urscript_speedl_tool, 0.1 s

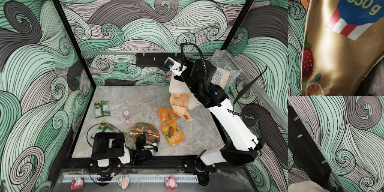R 177 333 513, -19 2 98, 48 -87 11, 3. L 1 847 326, 23 35 91, 5 93 -37, 63. Camera 887, 0 76 65, 100 0 0

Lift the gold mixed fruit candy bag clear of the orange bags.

speedl(in_tool([0.032, 0.054, -0.003, 0.00, 0.00, 0.00]), a=5) # right
rq_move(255) # right
speedl(in_tool([0.005, -0.025, -0.088, -0.02, 0.00, -0.07]), a=5) # left
rq_move(86) # left
